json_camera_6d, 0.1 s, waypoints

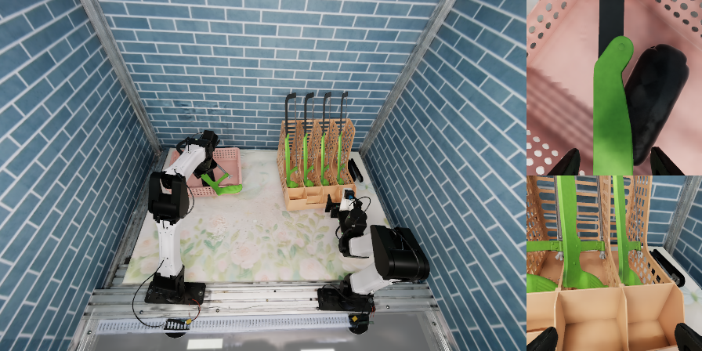R 332 93 930, 7 -67 74, 100 1 -9, 94. L -282 -17 998, -32 33 89, 71 -53 46, 56. Camera 882, 5 -62 -78
{"right": {"position": [0.332, 0.093, 0.930], "rotation": [-0.048, -0.740, -0.671, 0.996, 0.014, -0.088], "gripper": 0.094}, "left": {"position": [-0.282, -0.017, 0.998], "rotation": [-0.627, -0.777, 0.066, 0.710, -0.534, 0.458], "gripper": 0.056}}

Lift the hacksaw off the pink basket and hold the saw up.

{"right": {"position": [0.332, 0.093, 0.930], "rotation": [-0.048, -0.740, -0.671, 0.996, 0.014, -0.088], "gripper": 0.094}, "left": {"position": [-0.287, -0.010, 1.010], "rotation": [-0.617, -0.783, 0.081, 0.722, -0.522, 0.455], "gripper": 0.056}}
